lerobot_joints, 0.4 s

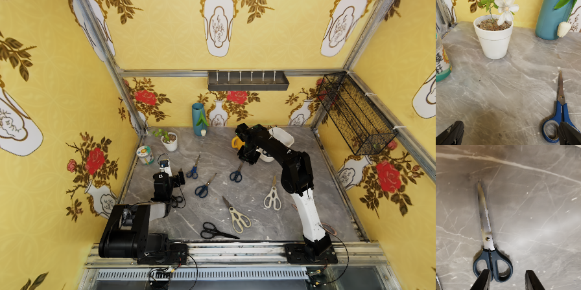R joints 29 135 124 -76 0 59, 413 -78 81, 4 1 -100, -50 -87 -3, 31. L joints -2 79 14 42 -4 -5, 352 310 97, 92 5 -39, 7 -100 5, 87. Camera -126 69 888, 63 1 -77, 0 -100 -1
{"right_j1.pos": 28.9, "right_j2.pos": 135.3, "right_j3.pos": 124.1, "right_j4.pos": -76.4, "right_j5.pos": 0.5, "right_j6.pos": 59.3, "right_grip.pos": 35, "left_j1.pos": -2.2, "left_j2.pos": 78.7, "left_j3.pos": 14.1, "left_j4.pos": 41.6, "left_j5.pos": -3.8, "left_j6.pos": -5.1, "left_grip.pos": 100}

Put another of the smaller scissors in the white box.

{"right_j1.pos": 34.6, "right_j2.pos": 134.9, "right_j3.pos": 125.1, "right_j4.pos": -79.4, "right_j5.pos": -0.1, "right_j6.pos": 62.6, "right_grip.pos": 36, "left_j1.pos": -2.2, "left_j2.pos": 78.7, "left_j3.pos": 14.1, "left_j4.pos": 41.6, "left_j5.pos": -3.8, "left_j6.pos": -5.1, "left_grip.pos": 100}
